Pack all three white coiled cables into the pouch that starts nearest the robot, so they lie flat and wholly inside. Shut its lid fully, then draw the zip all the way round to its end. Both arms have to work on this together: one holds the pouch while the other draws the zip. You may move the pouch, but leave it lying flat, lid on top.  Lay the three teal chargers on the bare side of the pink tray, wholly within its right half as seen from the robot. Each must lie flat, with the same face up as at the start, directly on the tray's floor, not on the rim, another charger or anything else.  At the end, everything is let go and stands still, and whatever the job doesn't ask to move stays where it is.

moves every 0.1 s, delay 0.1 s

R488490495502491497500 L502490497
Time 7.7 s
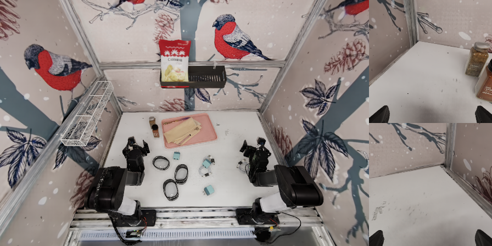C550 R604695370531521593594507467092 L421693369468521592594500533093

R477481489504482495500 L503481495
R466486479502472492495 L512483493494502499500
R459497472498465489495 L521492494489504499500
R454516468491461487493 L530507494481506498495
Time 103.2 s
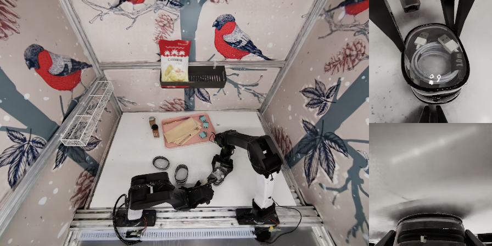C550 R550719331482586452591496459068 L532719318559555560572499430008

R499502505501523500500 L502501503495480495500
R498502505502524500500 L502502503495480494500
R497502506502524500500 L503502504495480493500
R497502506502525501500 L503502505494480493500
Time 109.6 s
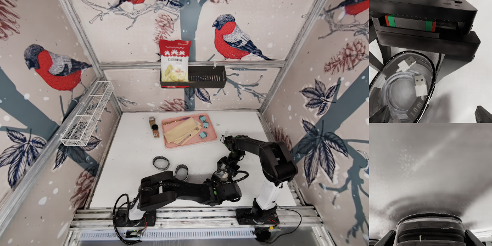C550 R554719327469586459573494432068 L550710316544571555580496440092

R506499493501468501500 L489494501502503506500
R504500494501470502500 L490493501502502505500
R503500495501472502500 L492494502502501503500
R501500498501481502500 L494498502
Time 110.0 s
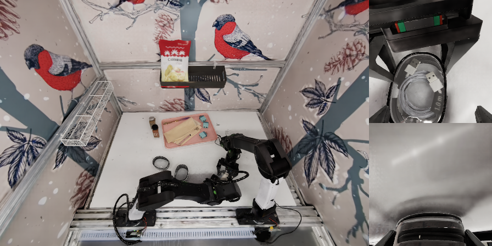C550 R556719324485586451592494462068 L548708316543572554578500438092

R500500500501489502500 L496502502
R499500502501496502500 L496505501
R498500503 L497504501
R497500503 L497504501
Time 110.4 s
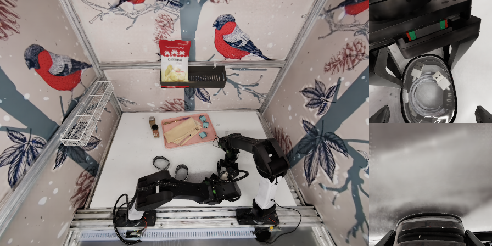C550 R557719324489586450595495471068 L548708316543572555578501438092

R497500503 L499502501
R497500503
R497500503
R497500503
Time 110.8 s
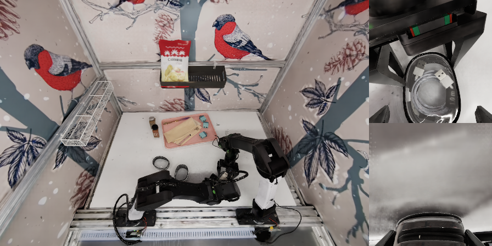C550 R557719324489586450596495471068 L547708316542572555578502438092

R497500503
R498500503
R498500503
R498500502
R498500502
R498500502501500501506
R498500502
R498500502
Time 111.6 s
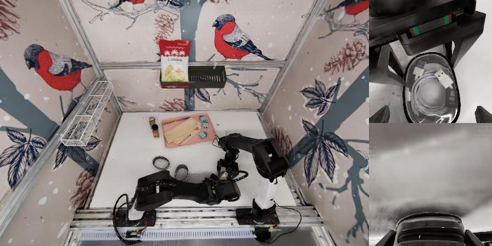C550 R557719324489586450596495471068 L547708316542572555578502438092

hold
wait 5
L504509503500500499500
L508517507500501498500
L507523507
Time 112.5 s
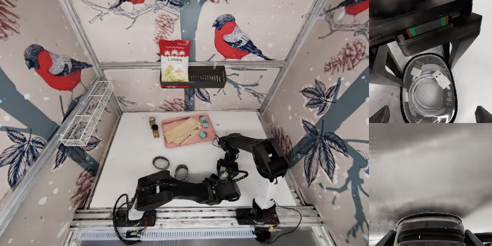C550 R557719324489586450596496471068 L548709317543571556579501438092

L503525505
R500500500500500500524 L500524500499502501500
R500500500500500500524 L500523498
R501500499500500500515 L500517498
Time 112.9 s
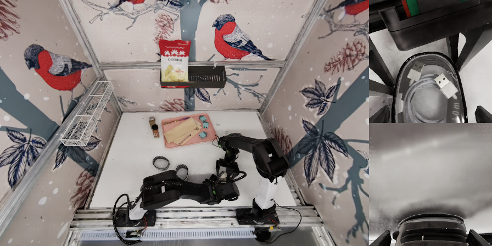C550 R557719325488586451596497471091 L549716319543571556579501439092

R501500498 L499512498
R502490501502500499500 L499507498499502501495
R503480503505500499500 L499505498499502501495
R502468508510502499500 L498506498499502502492
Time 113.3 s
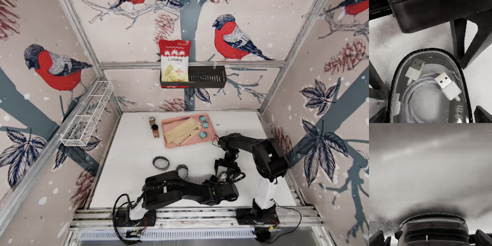C550 R556719325488587451596497471091 L549717319543571556579500439089

R502458511513504498500 L498506498499502502492
R510463507511519497495 L498507498499502502492
R518473501506534497495 L498507498499501502492
R527485493500547497492 L499505499499501501492
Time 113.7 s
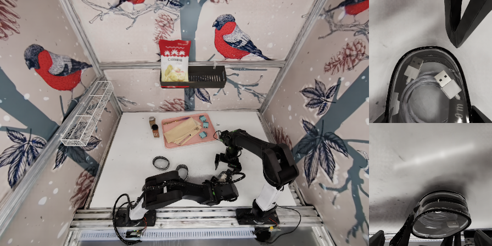C550 R556709329483592465593504464089 L549718318543571555578501438077

R530493492498555498492 L500502500499500501492
R526495493499557500492 L500501500500500500492
R523494496501559501492 L500500500500500500492
R518493494503559503492 L500500500500500500495
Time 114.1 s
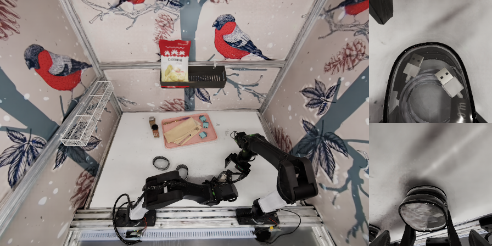C550 R564705325470592477563501423078 L549719318543572555578501438070

R515493492503559503492 L500500500500500500495
R508500484499556503492 L500500500500500500506
R504507479495553503492
R501514478492544503492
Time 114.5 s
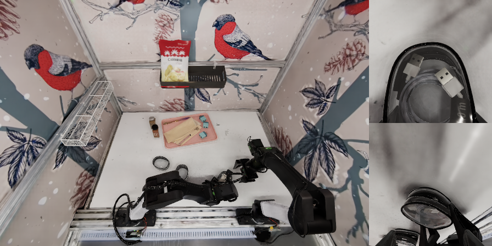C550 R567704319461592501508504400064 L549719318543572555578501438070

R501516481490536502492
R501511491493524501492
R501507498496515500492
R501503502499509500492
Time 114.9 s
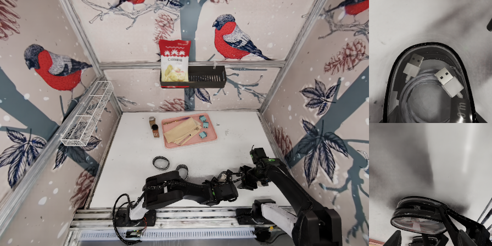C550 R566707314460592504482496402054 L549719318543572555578501438070

R501503502500506499492
R501503501500504499492
R501503500500503499492
R502503500501502499492
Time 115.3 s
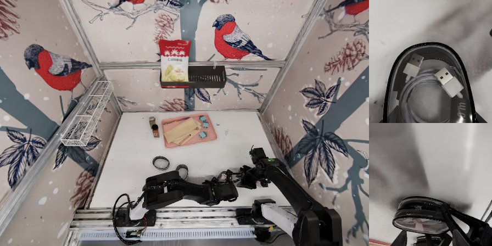C550 R566707314460592505478495403043 L549719318543572555578501438070

R502502500501501499492
R502501501501501499492
R502500501500500499492
R501501500500500499492
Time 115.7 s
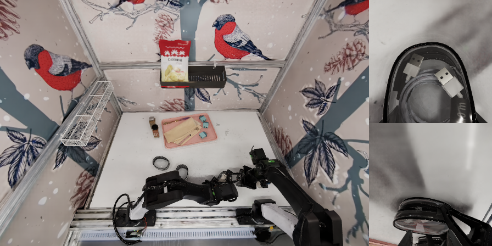C550 R566707314460592506477496403031 L549719318543572555578501438070

R501500500500500500494
hold
hold
hold
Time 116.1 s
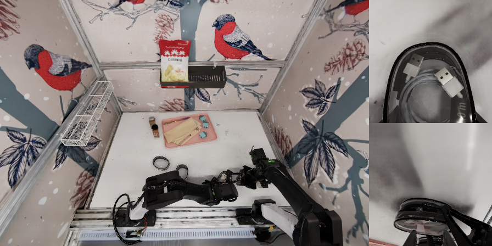C550 R566707314461592506476496403024 L549719318543572555578501438070

R499503502501496502500
R498506505503492504500
R500512507503489506500
R499515509503486508500
R499517509503486509500
